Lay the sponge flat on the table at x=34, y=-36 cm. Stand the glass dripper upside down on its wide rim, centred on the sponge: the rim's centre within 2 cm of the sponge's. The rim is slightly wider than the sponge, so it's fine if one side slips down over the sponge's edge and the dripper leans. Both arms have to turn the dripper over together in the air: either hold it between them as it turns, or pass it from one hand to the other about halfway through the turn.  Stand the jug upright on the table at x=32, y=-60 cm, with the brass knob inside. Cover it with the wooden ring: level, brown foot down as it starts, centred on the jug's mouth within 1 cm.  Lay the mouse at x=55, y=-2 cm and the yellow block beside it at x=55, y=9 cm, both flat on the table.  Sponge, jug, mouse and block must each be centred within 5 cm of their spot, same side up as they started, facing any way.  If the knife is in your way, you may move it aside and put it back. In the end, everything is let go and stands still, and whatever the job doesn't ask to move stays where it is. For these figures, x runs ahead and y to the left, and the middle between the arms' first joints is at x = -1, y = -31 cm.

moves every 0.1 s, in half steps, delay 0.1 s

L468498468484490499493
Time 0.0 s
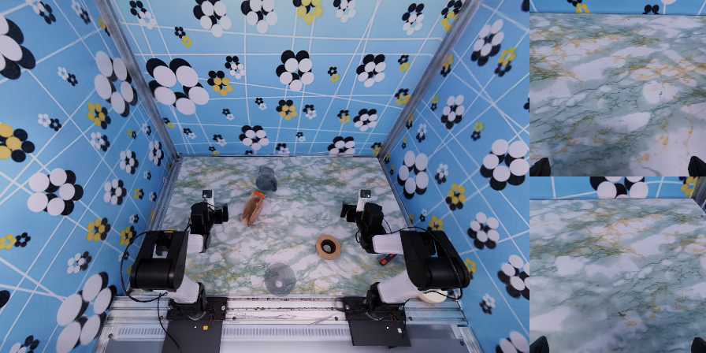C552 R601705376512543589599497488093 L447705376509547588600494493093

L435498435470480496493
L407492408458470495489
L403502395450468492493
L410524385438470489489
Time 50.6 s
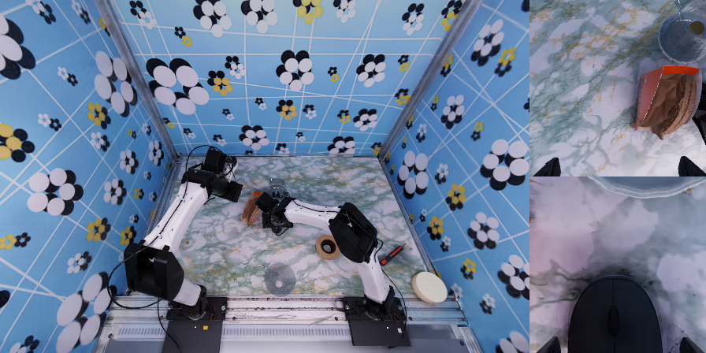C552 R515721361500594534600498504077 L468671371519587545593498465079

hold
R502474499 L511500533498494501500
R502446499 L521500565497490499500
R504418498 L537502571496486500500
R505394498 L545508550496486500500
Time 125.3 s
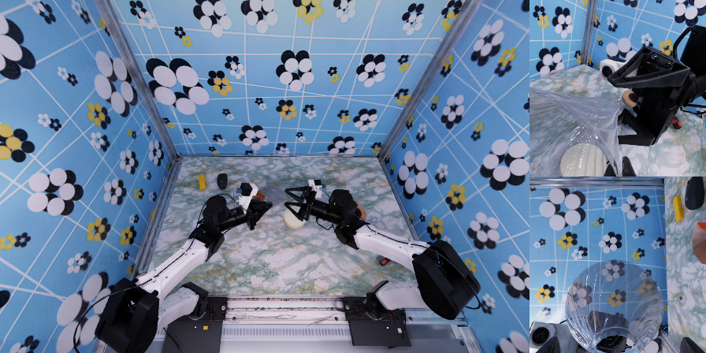C552 R519662356410507544506600496078 L507657346591509541542474413004

R500494500
R500496500
R499496498
R500496500
hold
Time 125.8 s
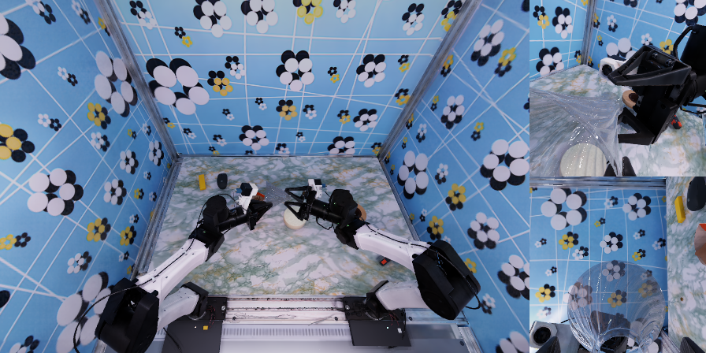C552 R519662356410506544506600497078 L507657346591509541542474413004

hold
hold
R500498500500500500460
R500500500500500500460
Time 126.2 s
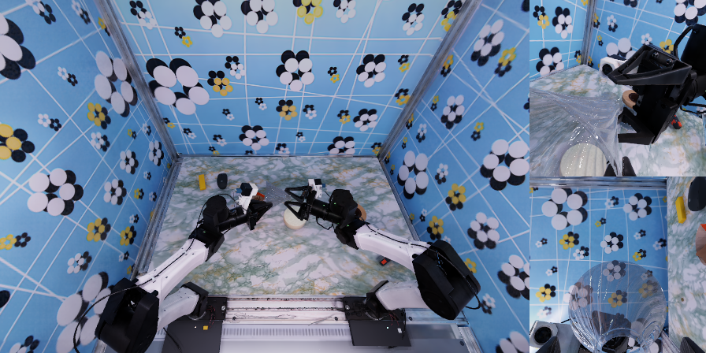C552 R519662356410506544505600497059 L507657346591509541542474413004

R499500498500500500460
R501500497500500500477
R501500497500500500479
R501500497500500500479
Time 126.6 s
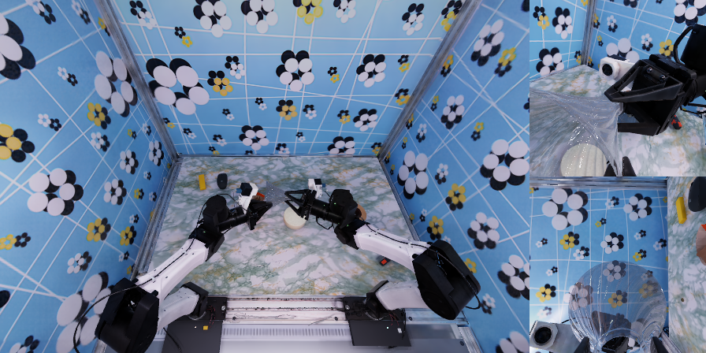C552 R519662356410506544505600498037 L507657346591509541542474413004

R501500497500500500479
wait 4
L500502500500500500524
L500502500500500500524
L491502495498500501518
L482502490
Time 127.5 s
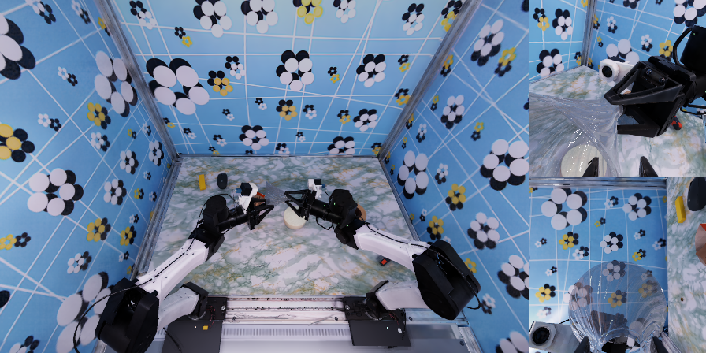C552 R518662356410506544506600497037 L506656347591508541542474413027

L462502480
L447508467495502502500
R507510506501498484490 L425526466490498511512
R511520510503498468490 L413548467481494520512
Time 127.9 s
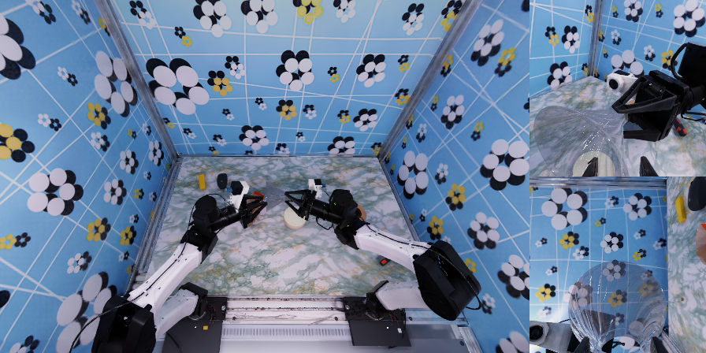C552 R519662355410507544507600497037 L497649345589503546545481413033

R516524515503496454490 L393570483472482530533
R518520520505494449490 L383582494465474538527
R522526519504494446490 L392578499465472538540
R524538513502494442490 L407572494466476536527
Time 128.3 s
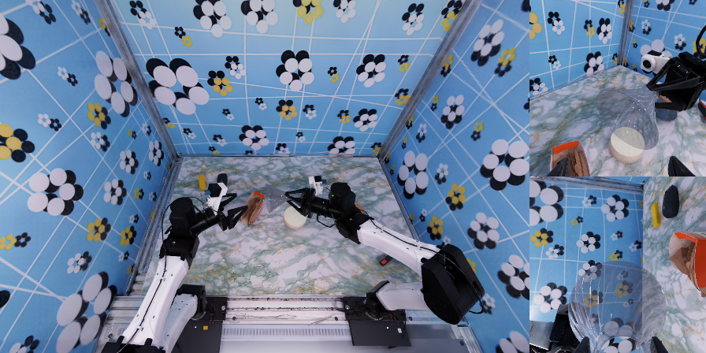C552 R521664358414525543529596501037 L477652348576517562564486425078

R525548511499494441490 L438570484468486526514
R528550513499494439490 L457564482469492519500
R529554515499494439490 L478554481475498512500
R530560517496496438490 L489544485478500506500
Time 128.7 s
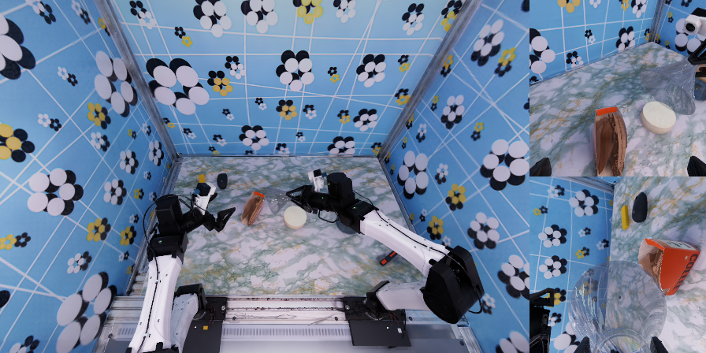C552 R523666360422545542553585507037 L467656348567531567573490432092

R531566514495496436490 L496538486481502502500
R531564514493496437490 L499532489482502499500
R530558513496496438490 L502528490484502499500
R528556509496494438490 L504526489486502498500
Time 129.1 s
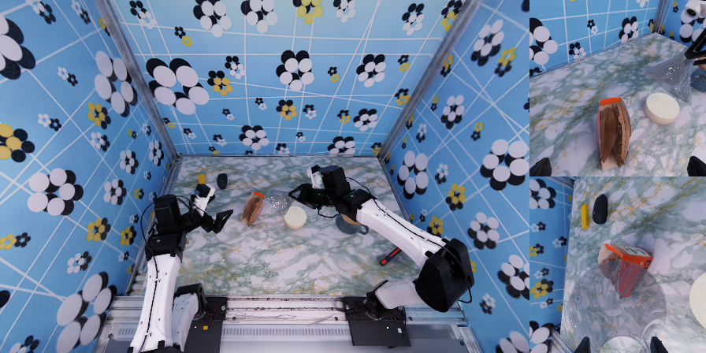C552 R528672363438565543575566508037 L466658347566534567573491432092

R528554509496496438490 L504524489485502496500
R531552510494496439490 L504524489485502496500
R532552512495496436490 L503522492488502497500
R535552510495498436490 L504516494490502498500
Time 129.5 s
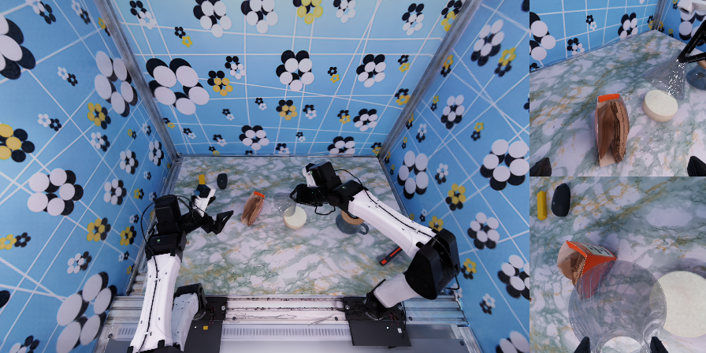C552 R531676365456579543589543512037 L466660347567536565573488433092

R537556509496498434490 L502510495495502498500
R539560508495498432490 L503504497
R539562508494500439490
R536560508494500448490
